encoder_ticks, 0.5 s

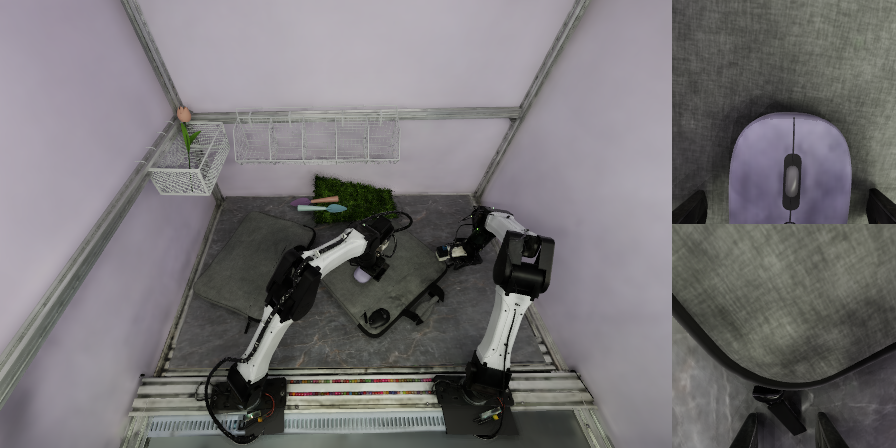R joints -13 127 97 -65 -13 -113, 395 -371 14, -4 24 -97, 99 13 -1, 31. L joints -49 131 113 -59 -2 -3, 357 -46 56, 16 -14 -98, -66 -75 0, 87. Camera -119 72 875, 64 -1 -77, -2 -100 0
1901,3498,3156,1304,1900,761,31,1490,3533,3330,1382,2029,2011,87

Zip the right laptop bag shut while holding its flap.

1906,3495,3159,1298,1901,764,14,1491,3556,3311,1368,2030,2010,88
